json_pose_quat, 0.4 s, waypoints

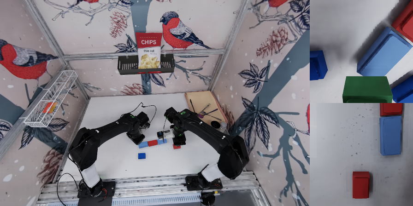R 216 -166 139, 4 2 -100, 100 6 4, 73. L 244 78 79, 0 -1 -100, -71 -71 0, 31. Camera -125 -28 871, 66 -2 -75, -5 -100 -2
{"right": {"position": [0.216, -0.166, 0.139], "rotation": [0.007, 0.685, 0.728, 0.019], "gripper": 0.073}, "left": {"position": [0.244, 0.078, 0.079], "rotation": [0.003, 0.924, -0.383, 0.002], "gripper": 0.031}}

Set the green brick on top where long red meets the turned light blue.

{"right": {"position": [0.200, -0.182, 0.137], "rotation": [0.001, 0.693, 0.721, -0.005], "gripper": 0.074}, "left": {"position": [0.250, 0.021, 0.087], "rotation": [-0.004, 0.775, -0.632, -0.004], "gripper": 0.020}}
